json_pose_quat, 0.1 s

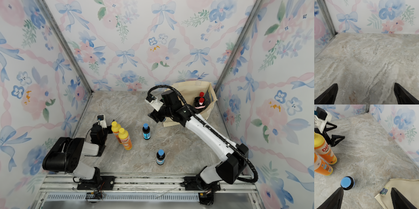R 319 -21 291, 50 61 -62, 84 -52 17, 70. L 362 311 93, 95 10 -29, 10 -100 -2, 92. Camera -126 -41 889, 63 0 -78, 0 -100 1
{"right": {"position": [0.319, -0.021, 0.291], "rotation": [0.143, -0.769, -0.467, -0.413], "gripper": 0.070}, "left": {"position": [0.362, 0.311, 0.093], "rotation": [0.037, -0.801, -0.034, -0.597], "gripper": 0.092}}

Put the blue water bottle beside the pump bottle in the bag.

{"right": {"position": [0.317, -0.019, 0.250], "rotation": [0.134, -0.812, -0.439, -0.360], "gripper": 0.072}, "left": {"position": [0.362, 0.311, 0.094]}}
